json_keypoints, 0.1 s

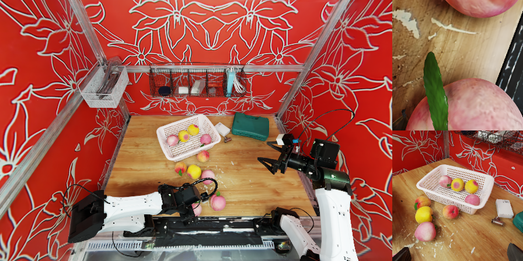R 212 -210 327, 60 74 -31, 78 -63 0, 88. L 75 92 34, 12 -35 -93, -94 -33 0, 98. Camera -132 74 869, 65 -1 -76, -1 -100 0
{"right": {"points": [140.2, -298.9, 364.1, 170.6, -176.3, 327.2, 254.3, -244.5, 327.4]}, "left": {"points": [60.3, 134.0, 145.6, 19.3, 72.0, 34.4, 130.7, 111.3, 34.2]}}

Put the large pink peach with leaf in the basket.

{"right": {"points": [140.3, -299.0, 363.9, 170.6, -176.3, 327.3, 254.2, -244.4, 327.4]}, "left": {"points": [61.6, 130.1, 147.0, 19.6, 65.9, 37.4, 131.9, 103.2, 36.4]}}
